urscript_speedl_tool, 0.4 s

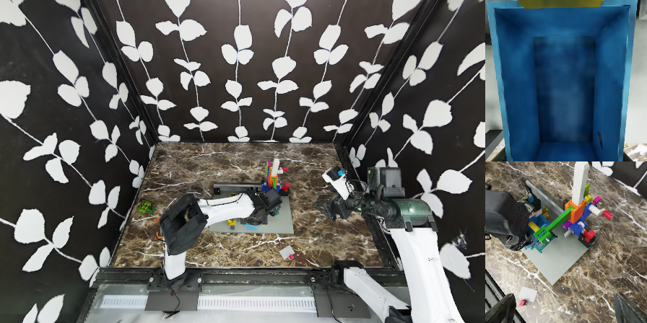R 277 578 323, -52 68 51, 71 2 70, 87. L 54 815 350, 2 97 26, 100 -2 -1, 62. Camera 883, 1 77 63, 100 -1 0

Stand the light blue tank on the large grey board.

speedl(in_tool([0.000, 0.000, 0.000, 0.00, 0.00, 0.00]), a=5) # right
rq_move(13) # right
speedl(in_tool([0.000, 0.000, -0.002, -0.01, 0.00, 0.00]), a=5) # left
rq_move(197) # left
